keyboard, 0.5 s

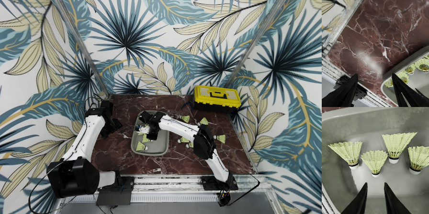R -55 721 308, -19 98 2, 16 2 99, 36. L -289 639 302, -11 99 12, 71 0 71, 74. Camera 798, 1 78 62, 100 -2 0

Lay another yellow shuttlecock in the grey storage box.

R> d47 r9 w18 e20 l2 z10
